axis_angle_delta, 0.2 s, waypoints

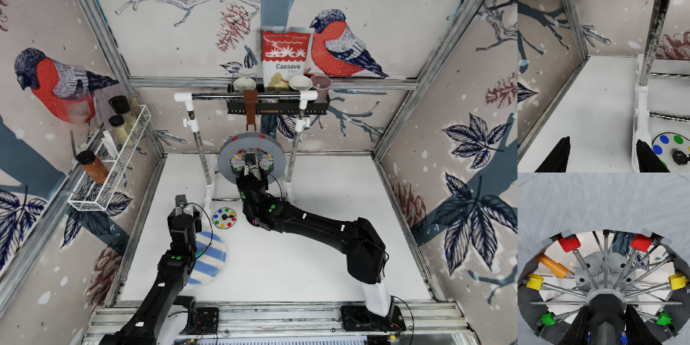R 425 95 292, 99 1 -11, 2 -99 10, 32. L 319 339 169, 89 28 -35, 26 -96 -11, 58. Camera -93 87 894, 63 -2 -77, -1 -100 1

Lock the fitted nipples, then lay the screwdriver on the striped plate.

right position: 1.3 0.1 3.7; rotation: 0.71 -0.70 0.04 8.1; gripper: 0.0
left position: -0.1 0.0 -0.3; rotation: 0.00 0.53 -0.85 0.6; gripper: 5.8
